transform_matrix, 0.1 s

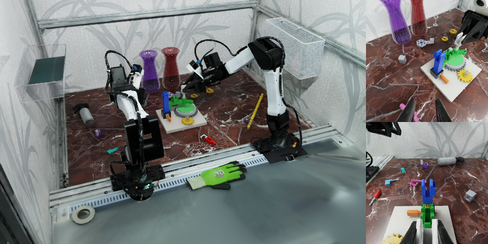R 344 2 150, -3 97 -25, 100 2 -1, 22. L 248 219 219, 70 -54 -47, -61 -79 0, 26. Camera -805 397 861, 76 -26 -60, -32 -95 0
right matrix: 0.007 1.000 -0.027 0.344 0.251 0.025 0.968 0.002 0.968 -0.013 -0.251 0.150; gripper: 0.022
left matrix: 0.372 -0.614 0.697 0.248 -0.290 -0.790 -0.540 0.219 0.882 -0.002 -0.472 0.219; gripper: 0.026

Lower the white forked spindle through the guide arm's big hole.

right matrix: 0.009 0.999 -0.031 0.344 0.253 0.027 0.967 0.003 0.967 -0.017 -0.252 0.137; gripper: 0.000
left matrix: 0.371 -0.615 0.695 0.248 -0.291 -0.788 -0.542 0.218 0.882 -0.001 -0.472 0.219
